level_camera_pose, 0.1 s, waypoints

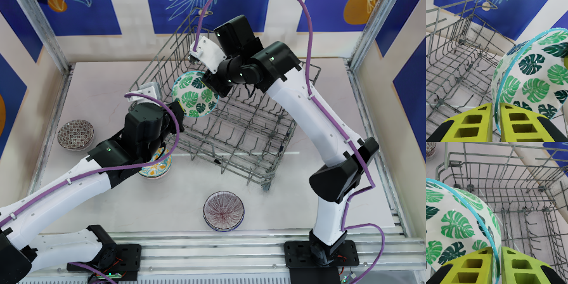R -15 590 547, -48 71 52, 54 -23 81, 5. L -103 635 492, 29 33 90, 86 -50 -10, 4. Camera 938, -1 86 52, 100 1 0
R496647387452571552554477581005 L474659373529533590586450490004

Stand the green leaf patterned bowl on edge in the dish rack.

R496647387452570552555478581000 L474659373529533590586450491000
